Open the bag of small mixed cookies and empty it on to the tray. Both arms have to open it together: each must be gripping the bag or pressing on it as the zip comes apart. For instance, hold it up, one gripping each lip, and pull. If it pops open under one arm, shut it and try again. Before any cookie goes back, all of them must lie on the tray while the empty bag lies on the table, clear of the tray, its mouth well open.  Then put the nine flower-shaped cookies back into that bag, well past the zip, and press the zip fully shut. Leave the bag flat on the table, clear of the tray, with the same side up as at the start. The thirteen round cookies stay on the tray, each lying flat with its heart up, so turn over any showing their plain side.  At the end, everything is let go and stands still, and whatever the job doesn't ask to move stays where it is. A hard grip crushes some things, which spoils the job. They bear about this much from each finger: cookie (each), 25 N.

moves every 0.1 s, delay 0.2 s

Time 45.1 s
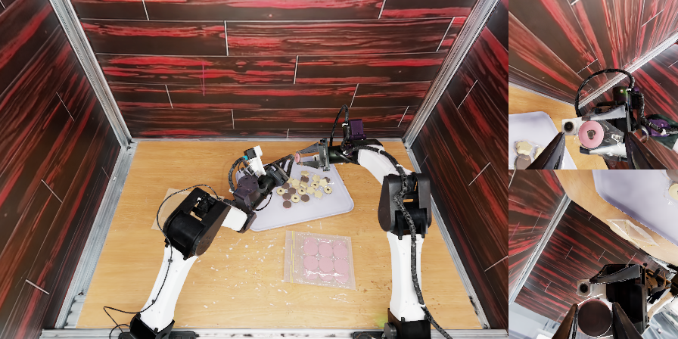C551 R533685411402521507506553416029 L527680408564480574532420450055

L498500502
hold
hold
hold
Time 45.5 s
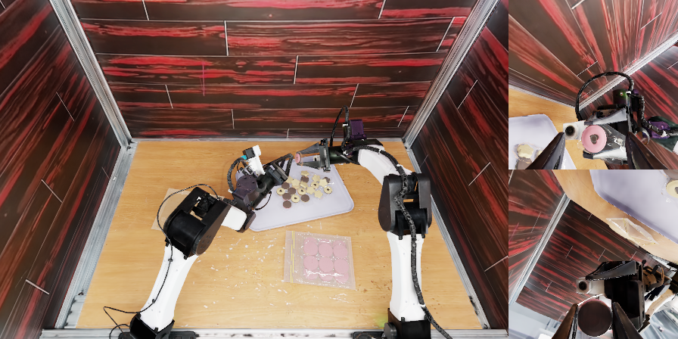C551 R533685410402521506506552415029 L526680409564479574532420450055

hold
hold
hold
hold
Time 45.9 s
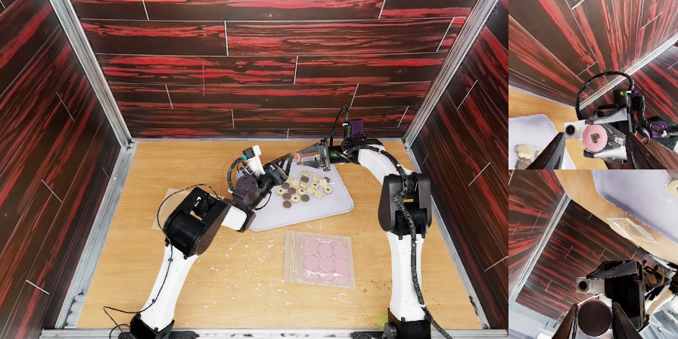C551 R533684411402521506506553415029 L526680409564479574532420450055

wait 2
L507503502
L514504504
L519506506
L521510505
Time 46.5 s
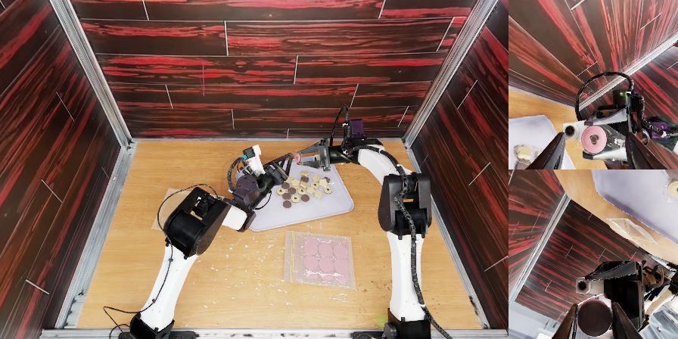C551 R533685411402521506506553415029 L527679409564478574532420449055

L520511502497500502500
L517511501497500502500
L510509501497499502500
L506508501
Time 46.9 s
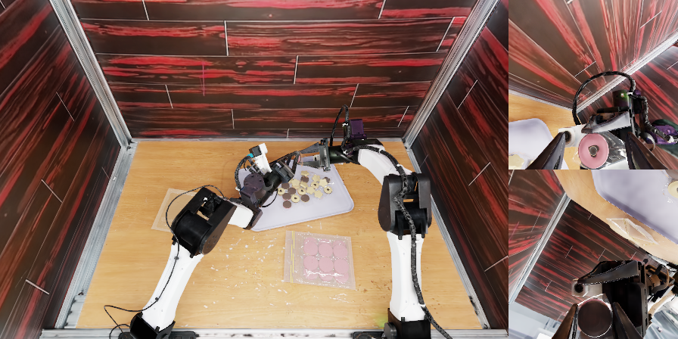C551 R533685411402521506506553415029 L532680411564477574531420449055

L504507500498499502495
L504507499498500502495
L504506499499500502494
L504506499499500502494
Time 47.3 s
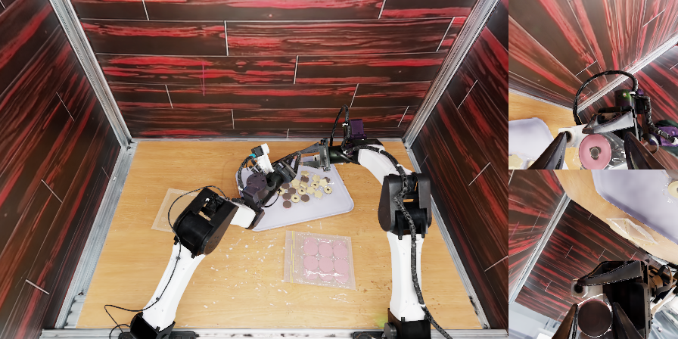C551 R533685411402521506506553415029 L533680412563478575532420450051

L504505499499500501494
L503504499499500501494
L501502500499500501494
L500500500500500500494
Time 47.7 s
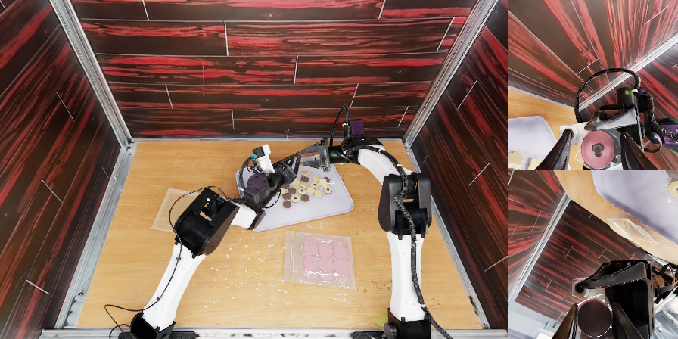C551 R533685411402521506506553415029 L534682412563479575533420450044

L499499500500500500494
L499498500501500500494
L499499500500500500494
L498499501500500500494
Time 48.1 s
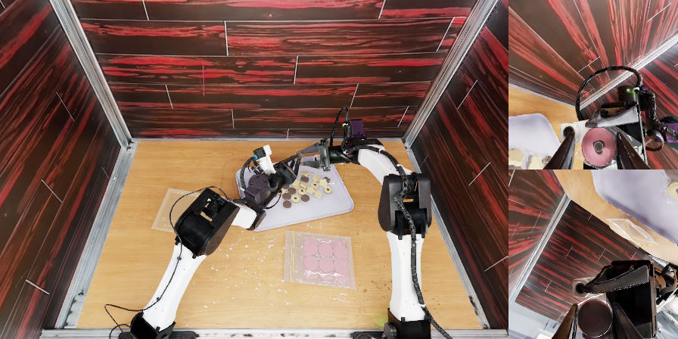C551 R533685411402521507506553415029 L534682411564480575533420451035

L498499501500500500494
L498499501500500500494
L499499500500500500495
L500499499500500500495
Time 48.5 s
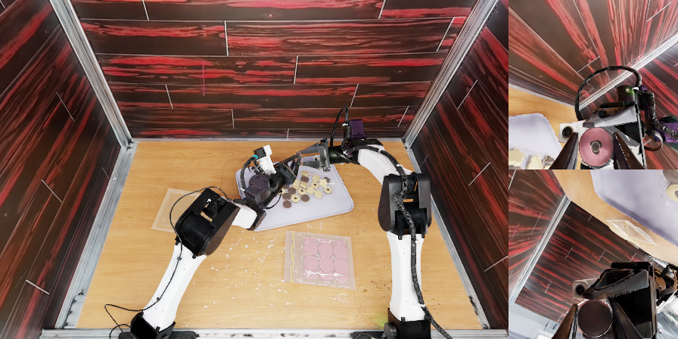C551 R533685411403521507506553415029 L535682411564480575533420451029

L500499499500500500507
hold
hold
hold
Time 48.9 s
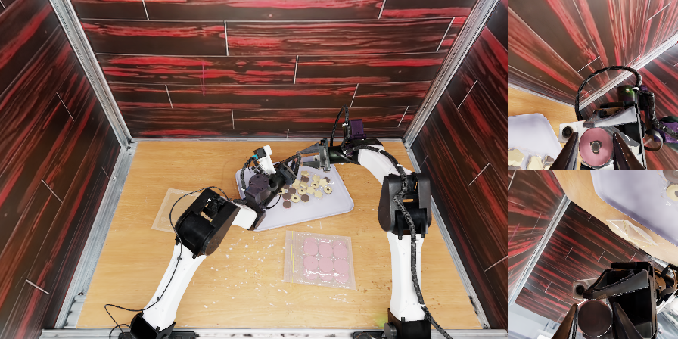C551 R533685411403521507506553415029 L535682411564480575533420451029

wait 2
R500498500500500501518
R500498500500500501518
R500499500500500500511
hold
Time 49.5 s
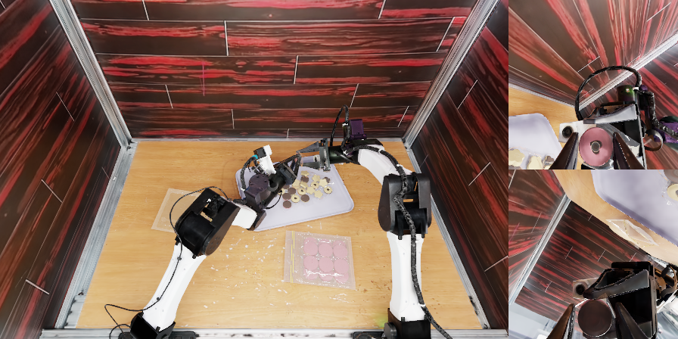C551 R533685411402521507506553416035 L535682411564480575533420451029

hold
L500498500
R506502500 L500498500
R511503502 L500498500
R524507506 L492496499
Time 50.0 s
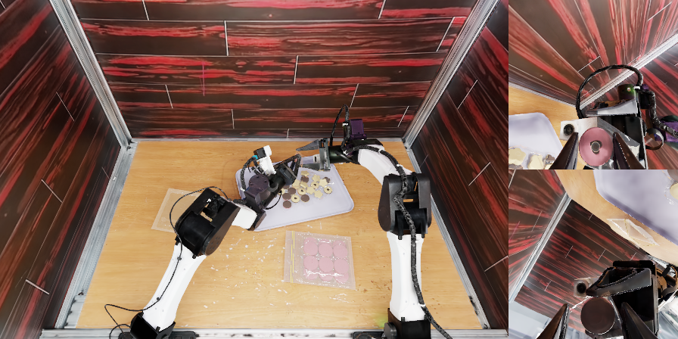C551 R533685411402521507506554416046 L535683411564481575533420451029

R536513508 L485494497
R527522505504500495500 L486501498499499507500
R515526498509499490500 L489504502499497513500
R492534489520494479500 L488515504498496528500
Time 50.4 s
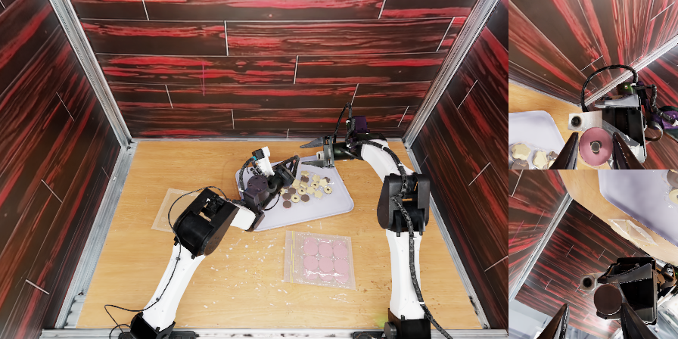C551 R539684414402521507506556417046 L532685410563483576535419453029

R477543488532490469500 L485529503495496541500
R475547488540486461500 L476544496492498552500
R480542490546484457500 L469553491490500558500
R491528498552480456500 L460560478488505562500
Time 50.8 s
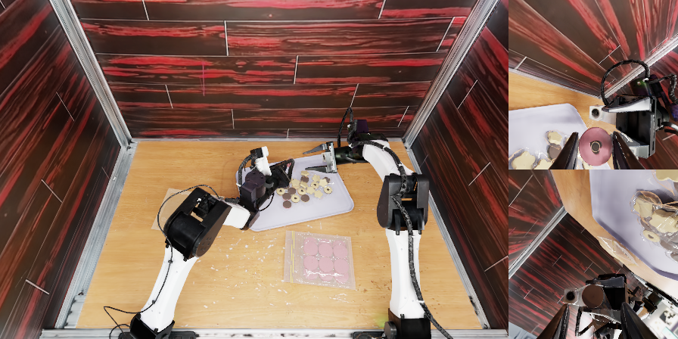C551 R539695412407536507520566428046 L528689411562502578557430457029

R500520503555478455500 L455563469486509563500
R506516506554476454500 L451559460485513558500
R509516505551474453500 L451552456485515553500
R512509506548473452500 L459544462487513541500
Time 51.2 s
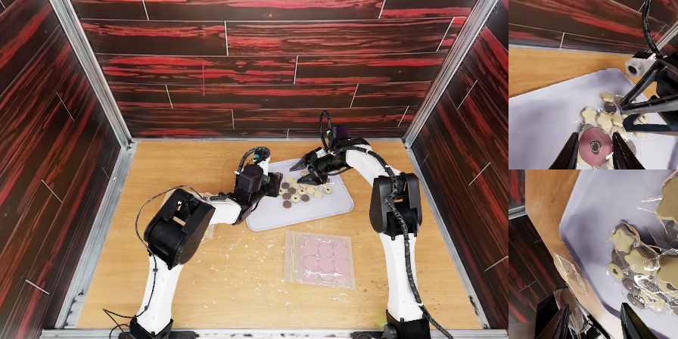C551 R533706408425565511559574467046 L518703405553542574585467458029

R515502508546472451500 L468536470489511531500
R518494509541473453500 L480532482493507519500
R520488509537475455500 L487529490496504511500
R519491510529481464500 L492523496498501505500
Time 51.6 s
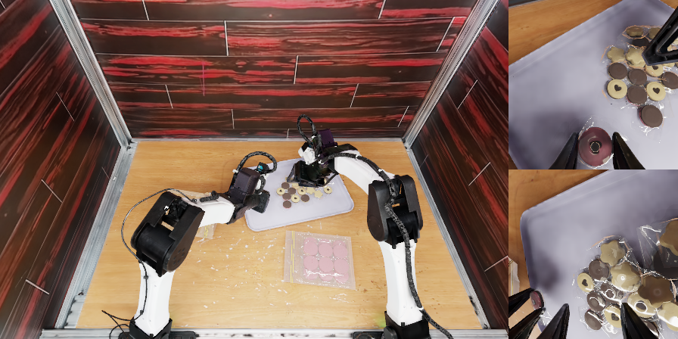C551 R533712406448583522586551509046 L508714395541567562586494450029

R518496508522487472500 L495521500
R515497508515493482500 L497518502
R512495507511497488500 L497515503
R507490507509498493500 L497512503500499501514
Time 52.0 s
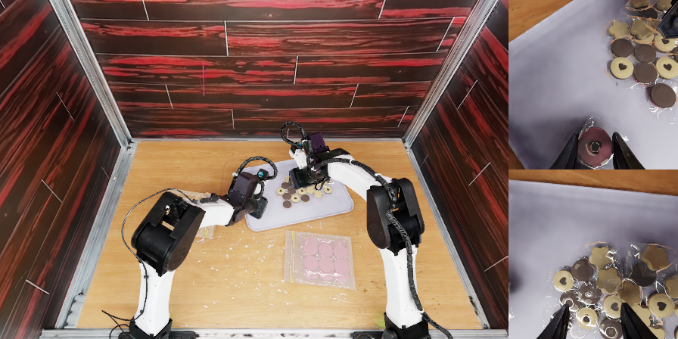C551 R536712407472589536591512540046 L505720392538572559584500446029

R505487506507499495500 L498510503500499500513
R503488504506500496500 L498510503500499500508
R503488503505500497500 L497511502
R502489502505500498500 L497510501
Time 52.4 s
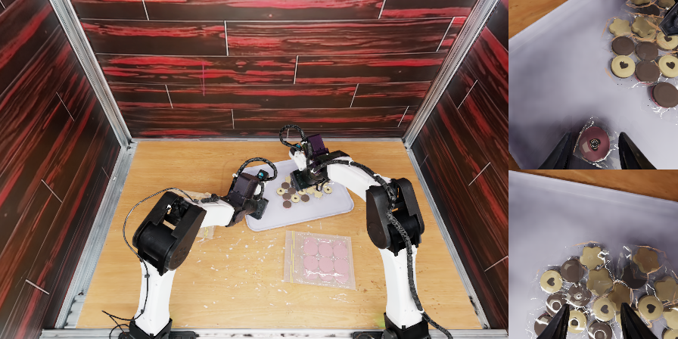C551 R537713408476589539590506543046 L505720392538572559584500446042

R501492501503500499500 L498506501
R500497500 L500491501
L501479501
R500503499 L501469501
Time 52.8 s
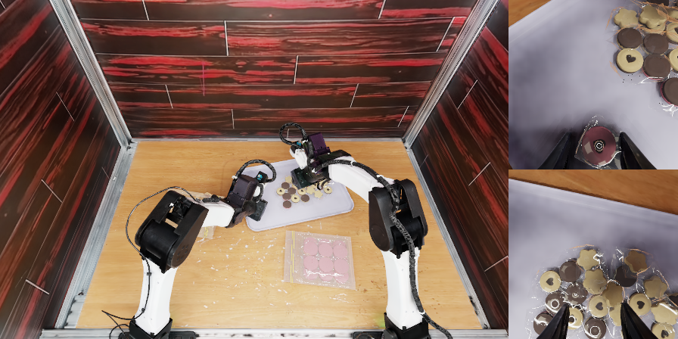C551 R538710409478588543590501543046 L504723393537572558585500447042

R500503499 L501459502
R500503499 L488442507502496496512
R500503499 L475430513504492493512
R500503499 L443430516505483487507
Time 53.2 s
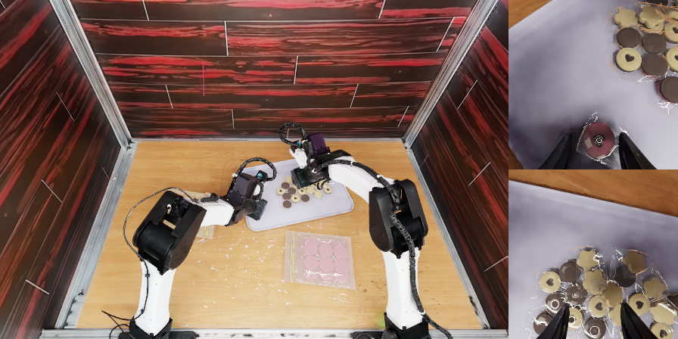C551 R538710409479587544590501543046 L504720392536574557585500447044

R500503499 L421436518506477482500
R500503499 L406449509507474479500
R500502500 L406459502508475477500
R500503500 L421467494510479478500
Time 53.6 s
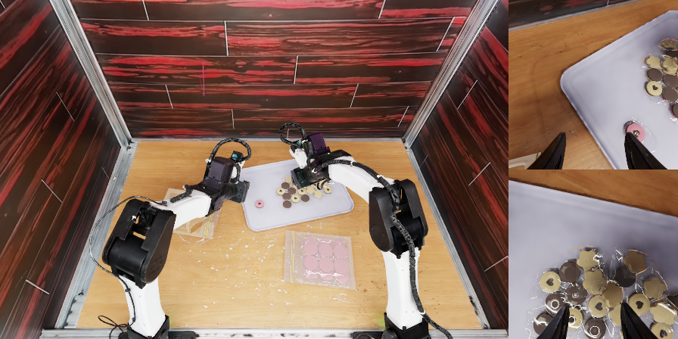C551 R538710409479587544590501543046 L488704398532567567592496460053

R500502500 L435467493512482479500
R501502500 L459471494513488483500
R501502500 L476474496512493487500
R501502500 L494477500510499491500
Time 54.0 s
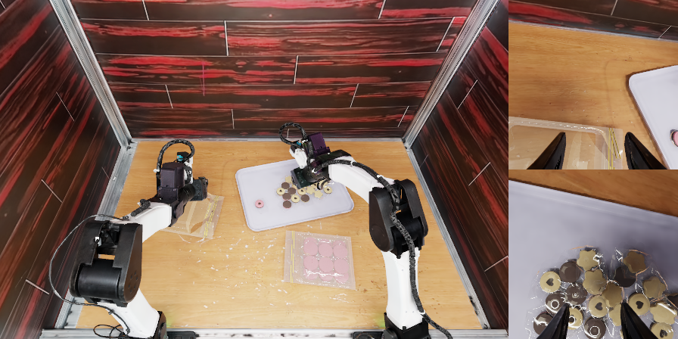C551 R538710409479587544590501543046 L452698397518559579598479492053

R501502500 L503478501508502494500
R501502500 L506479502506502495500
R501502500 L506481501505502496500
L505482500505502497500
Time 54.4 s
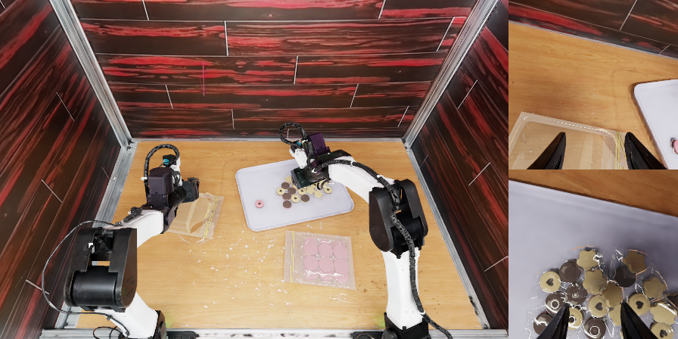C551 R538710409479587544590501543046 L447697397518553583596473496053

L505483500505502497500
L504485500504501498500
L503491500
L502498500
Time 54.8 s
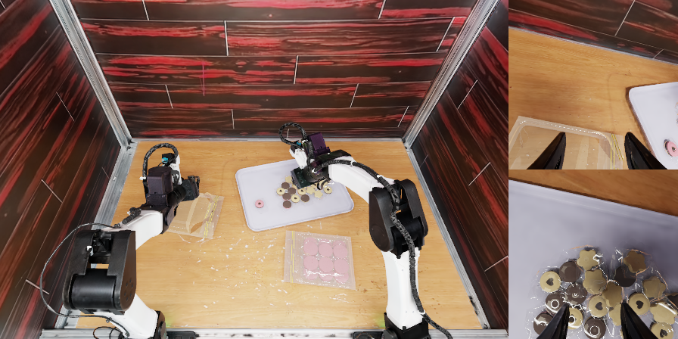C551 R538710409479588543590501543046 L448693397520550584596471494053

hold
hold
R495508512
R489515523
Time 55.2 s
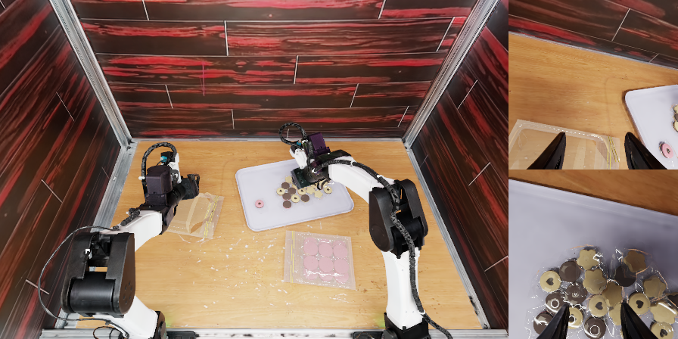C551 R538710408479588543590501543046 L449691397521548585595470494053

R490519521
R494519510
R497516501
R497513501
